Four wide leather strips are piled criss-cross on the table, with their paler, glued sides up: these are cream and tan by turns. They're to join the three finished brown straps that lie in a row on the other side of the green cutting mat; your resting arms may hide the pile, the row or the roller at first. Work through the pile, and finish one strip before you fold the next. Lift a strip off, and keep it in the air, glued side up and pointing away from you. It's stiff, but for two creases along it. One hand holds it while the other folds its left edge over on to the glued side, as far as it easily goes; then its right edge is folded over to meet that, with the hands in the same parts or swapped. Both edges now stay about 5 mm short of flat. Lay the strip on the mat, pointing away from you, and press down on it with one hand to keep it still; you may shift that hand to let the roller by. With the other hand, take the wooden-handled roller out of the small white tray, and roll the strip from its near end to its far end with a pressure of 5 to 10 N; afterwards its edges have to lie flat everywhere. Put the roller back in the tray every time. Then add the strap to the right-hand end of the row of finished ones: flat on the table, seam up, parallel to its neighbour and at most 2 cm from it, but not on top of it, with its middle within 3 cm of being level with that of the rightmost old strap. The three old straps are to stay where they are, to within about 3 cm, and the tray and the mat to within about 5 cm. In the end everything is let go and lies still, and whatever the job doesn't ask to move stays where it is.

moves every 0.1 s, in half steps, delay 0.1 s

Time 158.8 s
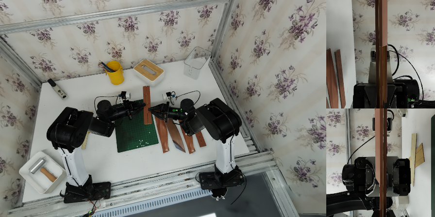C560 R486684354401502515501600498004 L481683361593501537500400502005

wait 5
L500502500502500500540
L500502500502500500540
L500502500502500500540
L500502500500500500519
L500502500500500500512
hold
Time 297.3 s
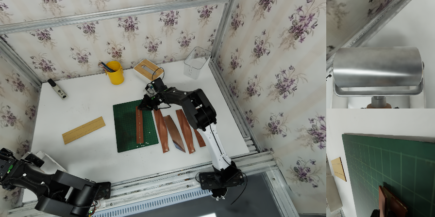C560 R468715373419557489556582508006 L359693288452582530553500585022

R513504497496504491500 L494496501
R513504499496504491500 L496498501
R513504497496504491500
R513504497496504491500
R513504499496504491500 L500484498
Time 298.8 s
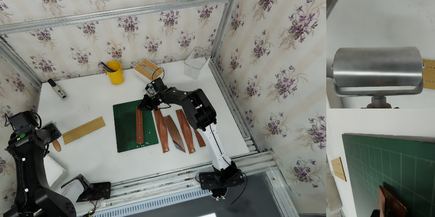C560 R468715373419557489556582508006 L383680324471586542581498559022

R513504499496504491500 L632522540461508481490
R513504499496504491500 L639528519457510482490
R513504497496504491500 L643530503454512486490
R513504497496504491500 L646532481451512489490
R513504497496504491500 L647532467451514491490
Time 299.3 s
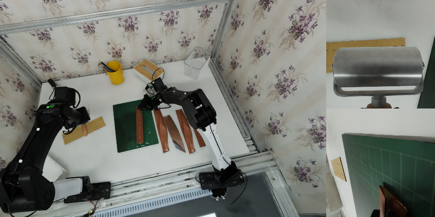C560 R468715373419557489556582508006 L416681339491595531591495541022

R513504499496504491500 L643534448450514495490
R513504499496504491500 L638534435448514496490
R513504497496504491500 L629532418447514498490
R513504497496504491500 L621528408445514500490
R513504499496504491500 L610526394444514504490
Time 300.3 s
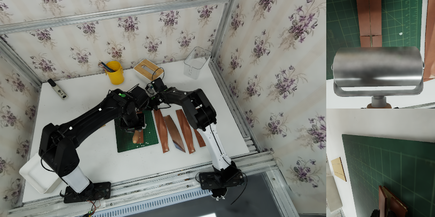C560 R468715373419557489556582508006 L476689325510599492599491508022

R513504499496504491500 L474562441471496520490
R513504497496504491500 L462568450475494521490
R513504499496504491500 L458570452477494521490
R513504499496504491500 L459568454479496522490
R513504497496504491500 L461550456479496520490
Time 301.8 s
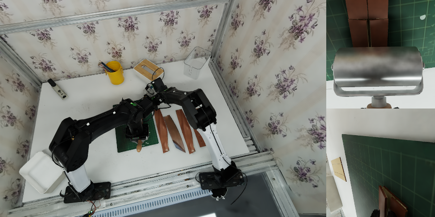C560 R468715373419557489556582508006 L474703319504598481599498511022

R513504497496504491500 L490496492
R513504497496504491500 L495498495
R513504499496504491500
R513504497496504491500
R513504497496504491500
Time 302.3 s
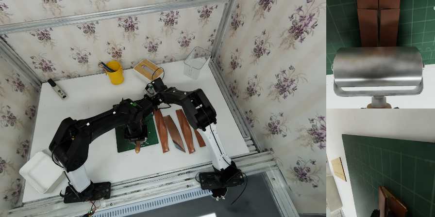C560 R468715373419557489556582508006 L473703318502598479599500511022

R513504497496504491500
R513504499496504491500 L500510498
R513504499496504491500 L501522496
R513504497496504491500 L503530495
R513504497496504491500 L508532500
R510502500498504491500 L509530498
R510502500498504491500 L509530498
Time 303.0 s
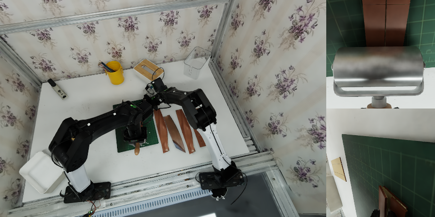C560 R468715373419557489557582508006 L472705316501598479599501511022

R510502500498504491500 L510528500
R510502500498504491500 L510526500
R510502500498504491500 L510524502
R510502500498504491500 L510522502
R510502500498504491500 L508522518502502498490
R510502500498504491500 L507524532505502497490
R510502500498504491500 L506524546507502497490
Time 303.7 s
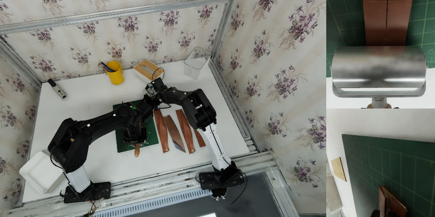C560 R468715373419557489557582508006 L472706316502598479599501512022

R510502500498504491500 L506526557509504498490
R510502500498504491500 L504526562509504498490
R510502500498504491500 L505526561508506500490
R510502500498504491500 L505526561506506499490
R510502500498504491500 L503526558506506499490
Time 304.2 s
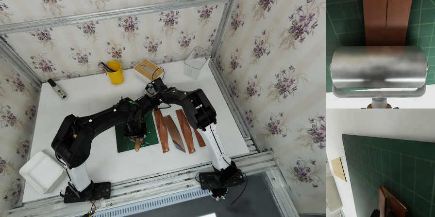C560 R468715373419557489557582508006 L472706325501599483599501513022

R510502500498504491500 L504528556506506499490
R510502500498504491500 L502528554504506499490
R510502500498504491500 L502528554504506499490
R511502498498504491500 L502528556504506499490
R511502498498504491500 L500530553504506499490
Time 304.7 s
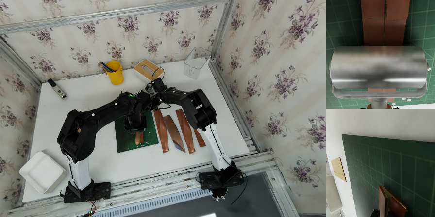C560 R468715373419557489557582508006 L471707334501599487599501512022

R510502500498504491500 L501530551504506499490
R510502500498504491500 L501530551502504498490
R510502500498504491500 L501530551502504498490
R510502500498504491500 L503530544
R510502500498502491500 L502532546504504499490
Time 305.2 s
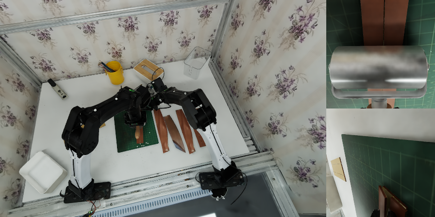C560 R468715373419557489557582508006 L470707342501599489599500513022

R510502500498502491500 L503532540504506499490
R510504500497502493500 L504532538
R510502500499502494500 L504532528
R509502498 L505532526
R507502497 L503534525
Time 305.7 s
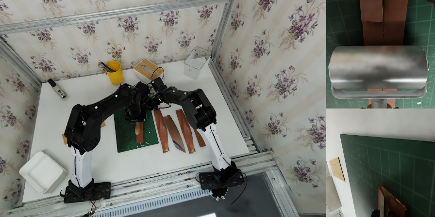C560 R468715373420559489558581508006 L469707347500600491599501512022

R507502497 L504534528
R507502497 L504534528500504498490
R507502497 L503534525
R507502497 L504534517
R507502497 L505534515
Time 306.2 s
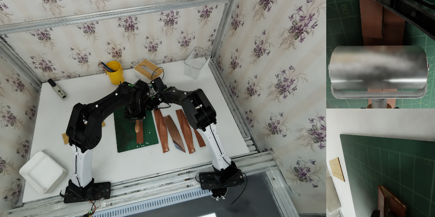C560 R468715373420559490558581508006 L469707350500600493599501512022

R507502497 L504536511
R507502497 L504536509
R509502498 L504536509
R507502497 L505534507
R507502497 L505532505
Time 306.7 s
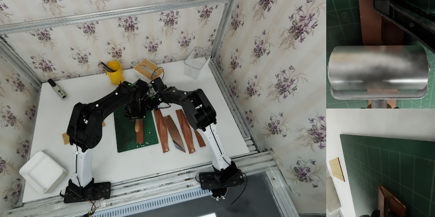C560 R468715373420559490558581508006 L469708351500600493599500511022

R507502497 L505530505
R507502497 L500500500500500500490
R507502497
R507502497
R509502498
R509502498
R507502497
R507502497
R507502497
R507502497
R507502497
R507502497
R507502497
R507488497
R507472497
R519446498497504495500
R528420502498506498500
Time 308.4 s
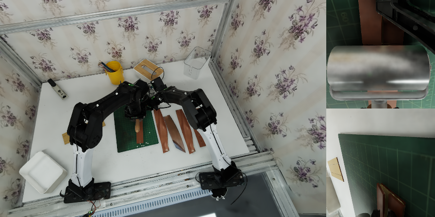C560 R470715372422562489561579505006 L469708351500600493599501511022

R558396505502512502500
R583376513506518508500
R595378488511522513500
R589386467515524514500
R550410425515524516500
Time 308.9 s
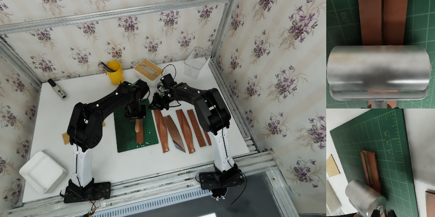C560 R490706367428569496569572491006 L469708351500600493599501511022

R508424410517522516500
R477430403520522519500
R460430403522524519500
R445432416522524521500
R432436427521524523500
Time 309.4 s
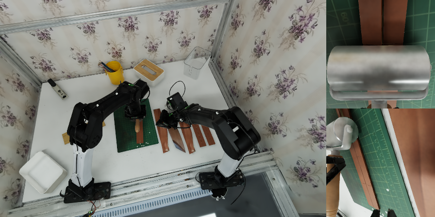C560 R495704338433574506573567484006 L469708351500600493599501511022

R413446448519518527500
R403456458515514526500
R402460482512512527500
R404466497510510527500
R416474510508508526500
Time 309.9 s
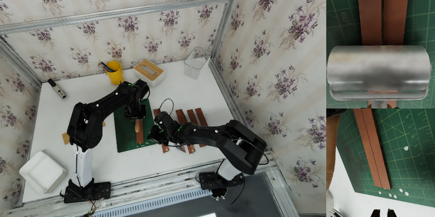C560 R484707324434574512572567483006 L469708351500600493599501511022

R418470517508506526500
R428450521509502531500
R436436522511500533500
R445432518509500531500
R449436515508498528500
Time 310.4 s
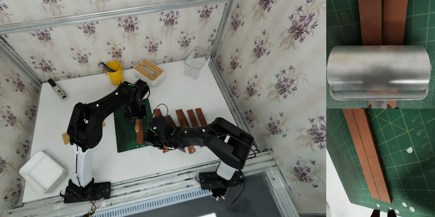C560 R480711324435574515572567481006 L469708351500600493599501511022

R450438513508496528500
R450438511508496528500
R455444508506496526500
R466456505506496520500
R477468501503496515500
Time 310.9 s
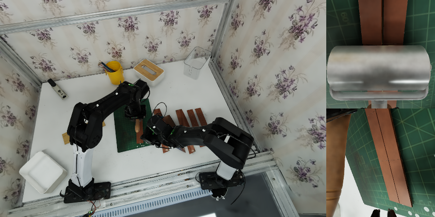C560 R475706326429569517566573482006 L469708351500600493599501511022

R487478501502496509500
R494486501503498505500
R498490502
R500494502
hold
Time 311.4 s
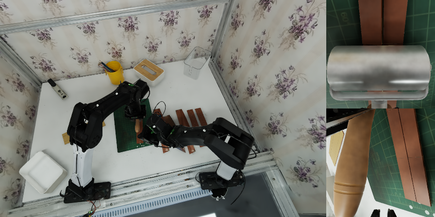C560 R474703326426565517563576484006 L469708351500600493599501511022

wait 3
R502512498
R504524499
R506540499
R509558498
R515574495495500495500
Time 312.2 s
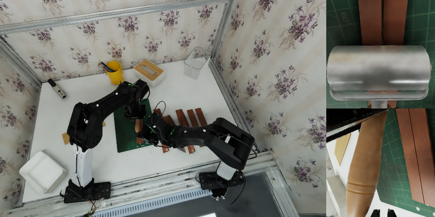C560 R472703327424563518561578486006 L469708351500600493599501511022

R520576494495500493500
R519562496497500495500
R516552500
R516550500
R517552498
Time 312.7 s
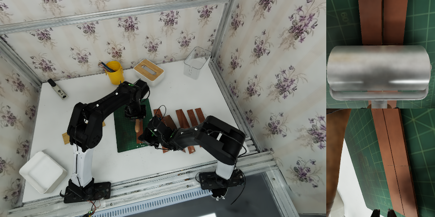C560 R473711326424563518561578486006 L469708351500600493599501511022

R519554498497500493500
R521554499497500493500
R521552499497502493500
R521552499495502493500
R521546499495502493500
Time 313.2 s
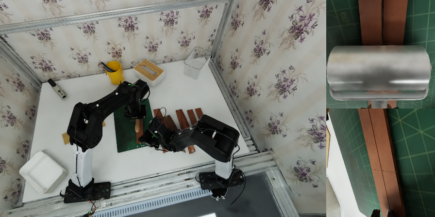C560 R473715326424563518561578486006 L469708351500600493599501511022

R519544498495502493500
R523546497494502490500
R526550495494502490500
R526550494494502490500
R528552494492502488500
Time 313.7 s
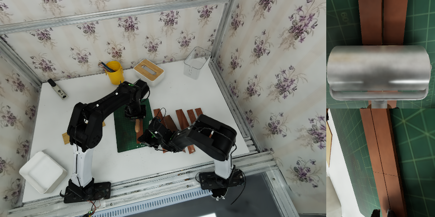C560 R472715327422560518559580488006 L469708351500600493599501511022

R528554494493502486500
R530554492491502486500
R530554492491502486500
R530556492491502486500
R532556493491502486500
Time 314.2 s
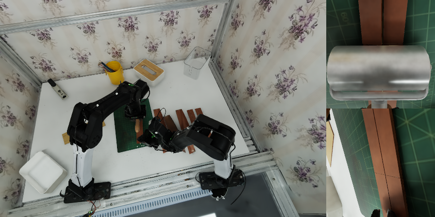C560 R471715327422559518558580488006 L469708351500600493599501511022

R532556493491502484500
R535556491491504484500
R535554491492504482500
R535554491490504479500
R535554491490504479500
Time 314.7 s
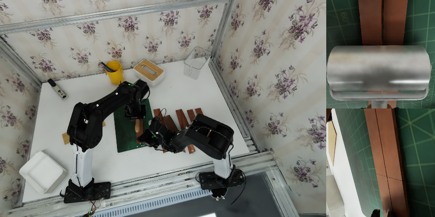C560 R471715327420557518556582489006 L469708351500600493599501511022

R535552491490504479500
R535552491490504479500 L500510500
R535552491490504479500 L500524500
R535550491490504479500 L500524500
R535550491490504479500 L500522498
R535550491490504479500 L498518516
R533548491490504479500 L499516533
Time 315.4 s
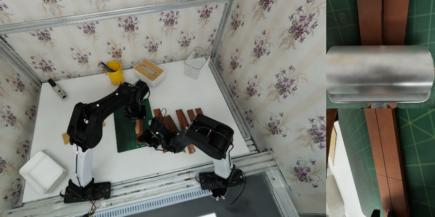C560 R471715327420557518556582489006 L469709351501600493599500511022

R533544491492504482500 L497516549
R532544493492504482500 L495516560504502501490
R532542493492504482500 L497514542
R533542491492504482500 L496510528
R532542493492504482500 L497510522
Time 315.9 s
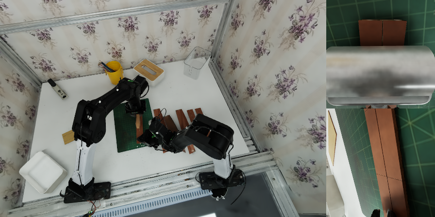C560 R471715327420557518556582489006 L468710360501600496599500512022

R533540491492504482500 L499512524
R533540491492504482500 L498512518
R533538491492504482500 L500512510
R532538493492504482500 L499512506495504503490
R530536492492504482500 L500512508
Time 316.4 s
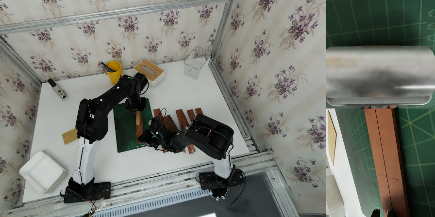C560 R471715327420557518556582489006 L468710365501600496599500512022

R533536491492504482500 L499514512
R532536493492504482500 L499514512
R533534491492504482500 L498514508
R533534491492504482500 L498514500
R532532493492504482500 L500514492494504501490
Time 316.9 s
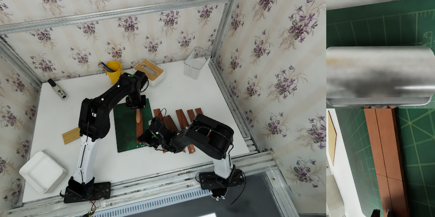C560 R471715327420557518556582489006 L468711369500600499599500511022

R533532491492504482500 L501512486493502503490
R533532491492504482500 L500512482491502502490
R531532491492504482500 L499508479491502502490
R531530491492504482500 L499512479491502502490
R530530492492504482500 L499514479491500502490
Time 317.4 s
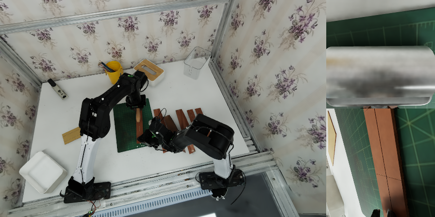C560 R471715327420558517557582489006 L467712370501600499599499511022

R530530492492504482500 L499514479491500502490
R530528492492504482500 L500500500500500500490
R528528492492504482500
R528528492492504482500
R526528492493504484500
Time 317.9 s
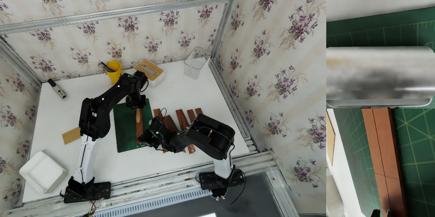C560 R472715327421558517557581488006 L467713370501600499599499511022

R526526492493504484500 L505500497
R526526492493504484500
R526526492493504484500
R526526492493504484500
R526526492493504484500
R526524492493504484500
R526524492493504484500
R526524494493504484500
R526524494493504484500
R526524494493504484500
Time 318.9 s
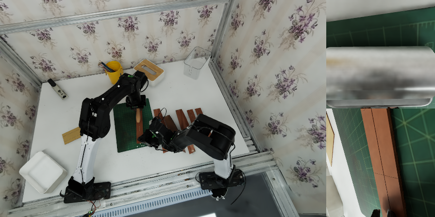C560 R472715327421559517558581488006 L467713370501600499599499511022

R524524493493504484500 L500484500504500501490
R524524493493504484500 L500466500508498502490
R524524493493502486500 L500432502516496504490
R524524493493504486500 L500398502523496505490
R524524493493504486500 L481358502532492505490
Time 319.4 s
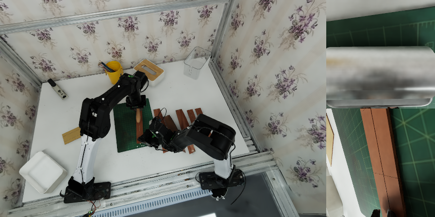C560 R472715327421559517558581488006 L468712370499600500599501511022

R524524493493502486500 L464324504540488505490
R524524493493502486500 L410334510540482505490
R524524493493504486500 L364364511536480504490
R520510494495500476500 L324404508528476504490
R517498496495498468500 L308428514525476506490
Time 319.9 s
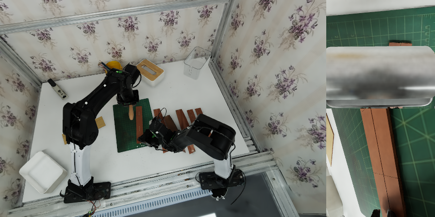C560 R472715327422560517559580488006 L452692365497600509598501520022

R511478496497494456500 L319432511525480506490
R507460497501492451500 L337428504527484506490
R498440500503490449500 L345426486528484504490
R488420499507486452500 L349428470527484506490
R488420506508484455500 L351436452525482506490
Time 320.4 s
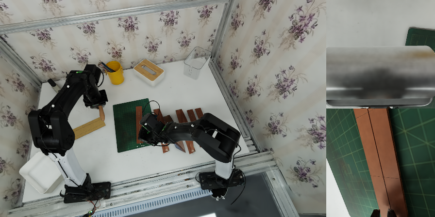C560 R472710328443581512580558489006 L417689359493599509592503538022

R495430513508482455500 L351442444523480505490
R506462526505484450515 L358450437521478505490
R515490534504484448515 L363454434521478507490
R521506544504482448522 L377458427519476506490
R521504554505482450515 L385460419519476508490
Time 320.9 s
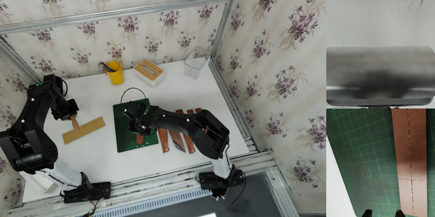C560 R469703335467594510594533500027 L387687341492599507582502557022

R520498566507484452522 L402462408519472508490
R517496569509484453515 L412466400516470510490
R518494557507484459516 L421468396516466510490
R520492548506486462509 L423472395514466511490
R521486525503490476505 L433476399512470511490
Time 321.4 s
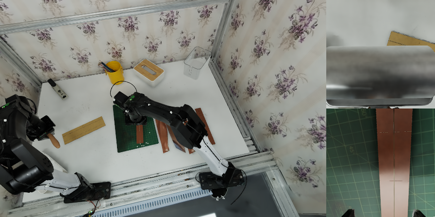C560 R470707348493599511599506509056 L370687316491600505564502577022

R516480512503494486500 L441480405511476513490
R509478504503498495500 L457482419511486513490
R496476507 L467484427511494513490
R490476510507500504500 L473482439511502513490
R488478510507500506500 L476482443511506515490
